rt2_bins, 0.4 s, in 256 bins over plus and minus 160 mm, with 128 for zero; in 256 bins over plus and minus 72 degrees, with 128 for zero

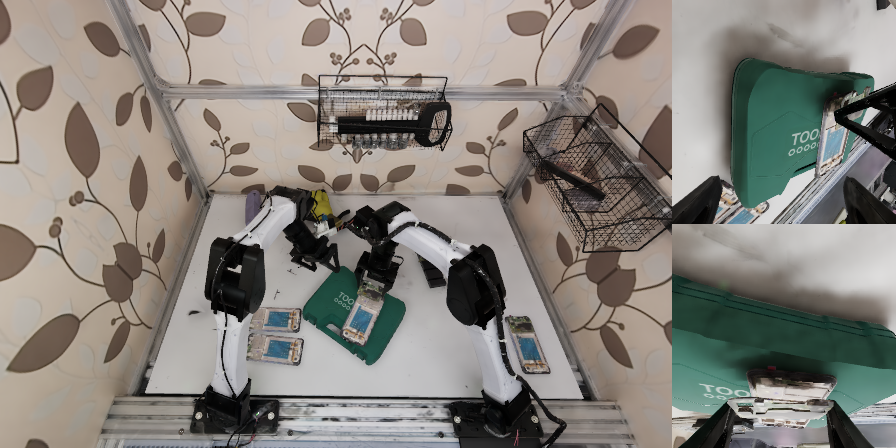R 301 -26 91, -28 16 -95, -39 -92 -4, 64. L 345 104 125, -25 -49 -83, -37 -75 55, 85. Camera -135 62 899, 63 1 -77, 1 -100 -1

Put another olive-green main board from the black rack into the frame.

0 128 128 128 128 127 128 103 128 128 128 128 128 128 34
